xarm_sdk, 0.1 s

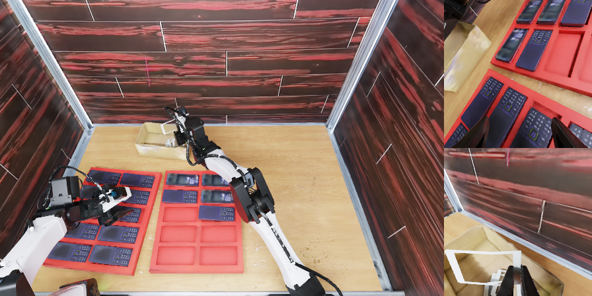R 616 102 141, 81 53 -23, 55 -84 -1, 6. L 283 245 126, 52 -59 -61, -85 -40 -34, 65. Camera -109 -79 879, 63 1 -77, 0 -100 -1
right.set_servo_cartesian([616.4, 102.2, 141.0, -176.9, -76.6, 30.0])
right.set_gripper_position(56)
left.set_servo_cartesian([282.8, 245.0, 126.0, -151.2, -45.6, -86.0])
left.set_gripper_position(621)

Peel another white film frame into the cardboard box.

right.set_servo_cartesian([619.2, 102.3, 146.6, -179.4, -78.7, 32.9])
right.set_gripper_position(0)
left.set_servo_cartesian([282.6, 245.0, 126.0, -151.2, -45.6, -86.0])
left.set_gripper_position(615)
